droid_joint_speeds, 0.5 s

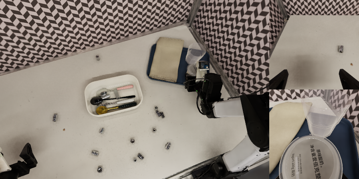R joints -14 106 31 46 1 1, 413 -409 31, 84 -22 -49, -25 -97 0, 55. L joints 24 67 22 14 21 12, 327 381 113, 88 -1 -48, 0 -100 0, 90. Camera 142 1 766, 37 -15 -92, -35 -94 1

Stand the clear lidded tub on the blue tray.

[0.00, 0.02, 0.00, 0.01, 0.01, 0.00, 0.84, 0.00, 0.00, 0.00, 0.00, 0.00, 0.00, 0.00]
